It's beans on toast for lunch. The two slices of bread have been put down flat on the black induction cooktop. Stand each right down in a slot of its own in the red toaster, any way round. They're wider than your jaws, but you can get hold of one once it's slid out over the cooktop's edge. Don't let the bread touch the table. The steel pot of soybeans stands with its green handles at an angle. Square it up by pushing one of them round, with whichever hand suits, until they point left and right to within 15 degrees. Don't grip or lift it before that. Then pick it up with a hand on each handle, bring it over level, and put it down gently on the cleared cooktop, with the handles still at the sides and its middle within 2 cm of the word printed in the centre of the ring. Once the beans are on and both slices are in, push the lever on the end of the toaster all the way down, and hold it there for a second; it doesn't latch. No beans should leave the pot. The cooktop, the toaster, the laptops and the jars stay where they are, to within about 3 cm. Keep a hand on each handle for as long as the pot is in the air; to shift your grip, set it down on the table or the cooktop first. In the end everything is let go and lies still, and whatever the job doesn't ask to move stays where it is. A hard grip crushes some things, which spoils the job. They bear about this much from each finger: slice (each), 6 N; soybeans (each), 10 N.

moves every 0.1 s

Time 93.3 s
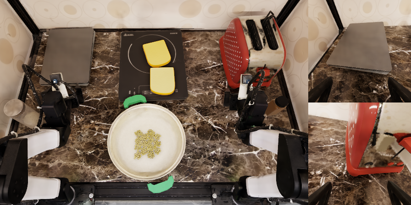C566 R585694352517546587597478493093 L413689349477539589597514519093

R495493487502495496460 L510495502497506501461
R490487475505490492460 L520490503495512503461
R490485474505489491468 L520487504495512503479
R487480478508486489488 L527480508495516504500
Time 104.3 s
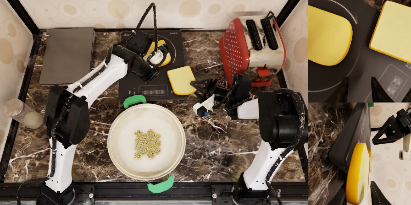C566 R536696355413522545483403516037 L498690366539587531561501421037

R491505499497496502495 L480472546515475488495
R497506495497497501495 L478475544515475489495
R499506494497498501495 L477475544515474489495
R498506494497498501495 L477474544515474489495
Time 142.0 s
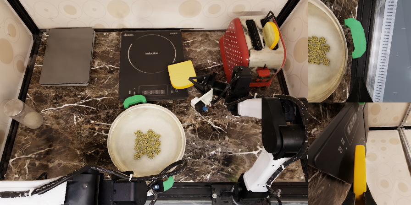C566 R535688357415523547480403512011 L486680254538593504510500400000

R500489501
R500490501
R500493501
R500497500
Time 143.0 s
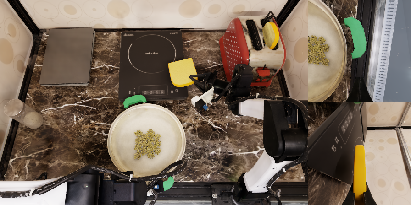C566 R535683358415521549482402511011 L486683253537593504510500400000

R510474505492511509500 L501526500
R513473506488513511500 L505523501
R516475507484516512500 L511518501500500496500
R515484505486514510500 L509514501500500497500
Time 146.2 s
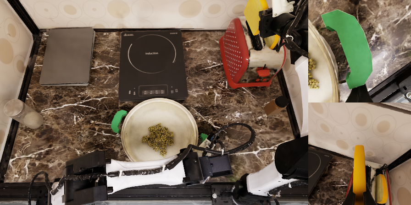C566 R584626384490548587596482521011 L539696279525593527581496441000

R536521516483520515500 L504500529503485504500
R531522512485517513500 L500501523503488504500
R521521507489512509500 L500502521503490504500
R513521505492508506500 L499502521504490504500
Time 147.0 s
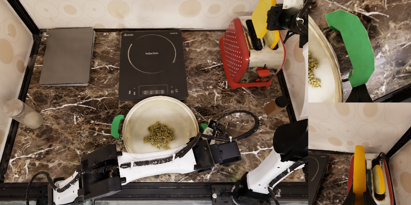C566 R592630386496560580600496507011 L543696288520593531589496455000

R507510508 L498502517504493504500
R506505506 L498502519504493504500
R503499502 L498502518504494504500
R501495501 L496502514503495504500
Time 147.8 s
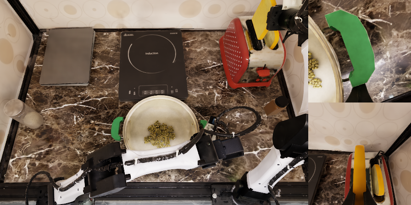C566 R594632388498561579600497505011 L544696291517593532592497460000

R500497500 L495503508503498504500
R500498500 L495502507502499503500
R500498500 L497501504
hold
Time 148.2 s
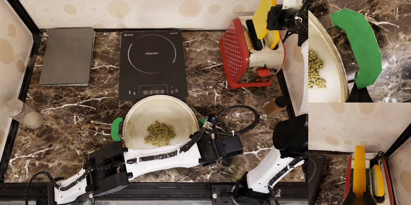C566 R594632388498560580600497505011 L543697293514593534592501462000

hold
L501499499
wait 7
R500509500503500500500 L504497491
R501518500506499501500 L507494483
R501527499505499501500 L507482484503500497500
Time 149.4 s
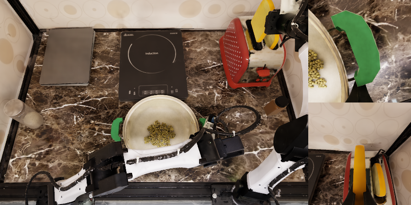C566 R594638387498561580600497505011 L543695292514592536592501462000

R501523502505499500500 L507472483505500495500
R499521505506499500500 L501463489507500492500
R497522504506499500500 L498452496509500489500
R497516503505499500500 L497453499508499489500
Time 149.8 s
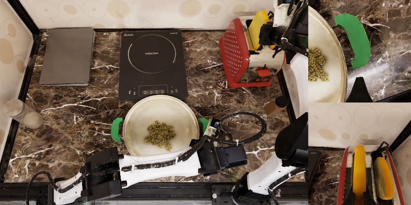C566 R595649387498560580600497505011 L543689290517589542592501461000

R497512503505499500500 L499454501508500488500
R498508503505499500500 L499464500507500489500
R497511502504499500500 L497471498506501491500
R497512501 L498472498506501491500
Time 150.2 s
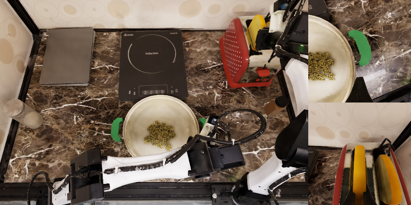C566 R595654388498558581600496505011 L541681291522584549592498462000

R497507500 L501473498505502491500
R497506500 L502479496503502492500
R497506500 L503484496501502494500
R497507499 L504488495501502495500
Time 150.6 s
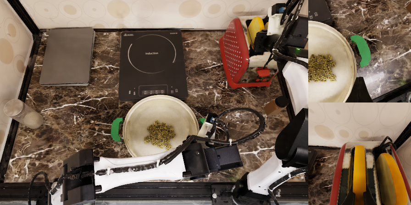C566 R595657388499557582600496505011 L541677292525582552592496462000

R497508499 L503489494500502496500
R497509498 L503489494500502496500
R497508498 L503490494500502496500
R497506498 L502490495500502496500
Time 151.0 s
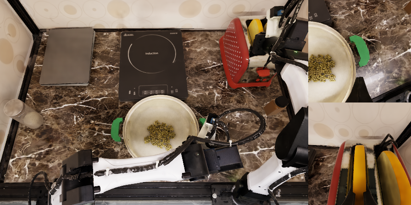C566 R595659388499557582600496505011 L541676291527581552592495461000

R497503499 L502492496500502497500
R497502499 L502496498
R497502498
R497503498 L500503499
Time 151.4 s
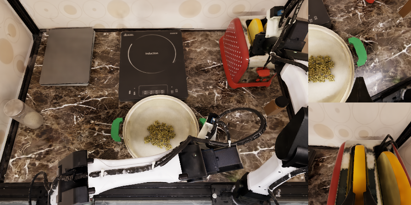C566 R595659388499556583600496505011 L541674291530580552591492460000

R497503498 L500503499
R497503498 L500503499
R497501498 L500502499
R498500499 L500502499
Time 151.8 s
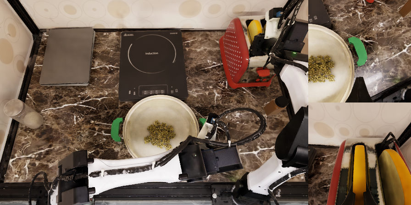C566 R594660388498557582600496505011 L541674291529580552591493460000

R498498499 L500502499
R499497500
R499498500
hold
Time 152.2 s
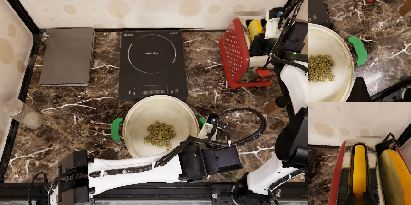C566 R594660388498556583600496505011 L541674290530580552591492460000

hold
hold
R501500500500500500531
R500500500500500500531
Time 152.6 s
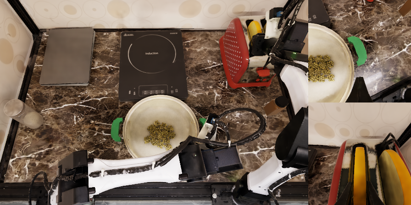C566 R594660388498556583600497505033 L541674290530581551591492460000

R500500500500500500517
hold
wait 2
R501492491 L486498504497499496540
R501483482 L472496508495498492540
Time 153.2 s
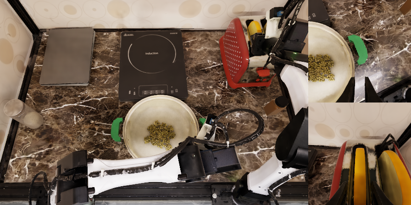C566 R594658387498555583600496505041 L539677290529582550591493459028

R500478475 L464490510494498489537
R500478469497500501513 L467478516494497483515
R500485466495499503513 L472474517494497480508
R499494466493499504507 L473480514493498481500
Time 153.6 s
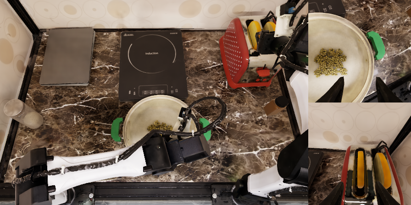C566 R594646379497552585600497505053 L523674293536581546591480464053

R494504463490497508500 L472484513493498482500
R488511460488496512500 L471486513493499482500
R485516459486496515500 L472486512493499482500
R482517458486496517500 L472485511494500482500
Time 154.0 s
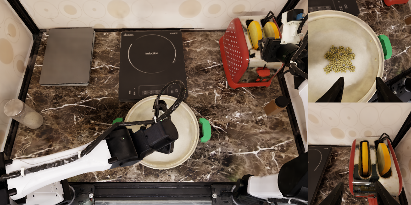C566 R592644368490556582600506508053 L510672297545579541589465471053

R481517458486495518500 L472485510494500482500
R481517459486495518500 L472487509494501483500
R480520459486495518500 L471489509494501483500
R478522459486495518500 L471490509494501483500
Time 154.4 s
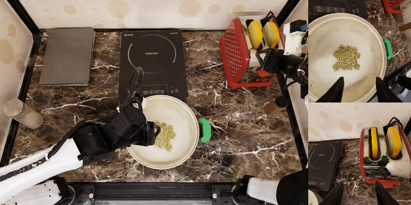C566 R588645356479560577597522510054 L497670301555575538584450477053

R477524460486495518500 L471491507494502484500
R476525461487495519500 L471491507494502483500
R475527462487495519500 L470491506495503483500
R476528463487495519500 L471492505495503483500
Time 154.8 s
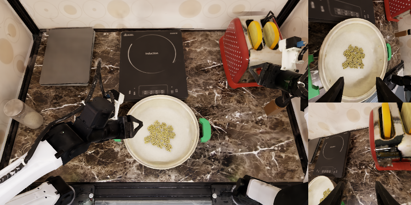C566 R582651345466563570592538511054 L483670305562570536577438486053

R475529464487494519500 L471492504495504483500
R474530464488494519500 L471492503495505483500
R474530465488494518500 L471493501495505484500
R473529465488495518500 L472497498495506484500
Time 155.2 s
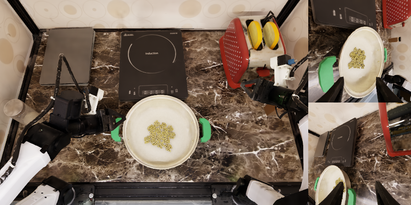C566 R575659335453563562585552510054 L469670309570562535568427493053

R473528466489495519500 L474501495495507484500
R473529466489495519500 L475505494495507484500
R473530466489495519500 L483511493495507486500
R473528466489495519500 L489516492496507486500
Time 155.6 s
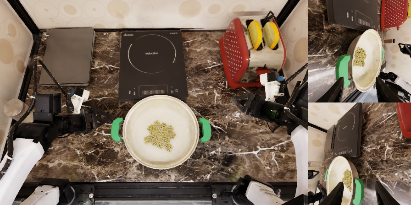C566 R568668325442560555575566508054 L459674310576556532559420499053

R474527467489495519500 L493519491497506487500
R475526467490495519500 L493520493498504488500
R476525469491495518500 L495517497500504489500
R478522472492496516500 L497514500502503490500
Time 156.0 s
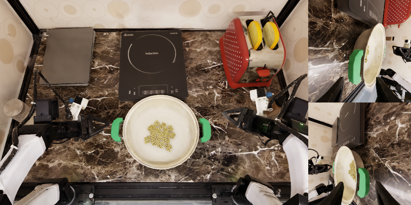C566 R562677316431555548564577503054 L456683307581552527553415504053

R482514479494496513500 L499509502503503491500
R486511484496497510500 L501501502504502493500
R489509487497497509500 L502495503505502494500
R490511487497497508500 L502492503504502495500
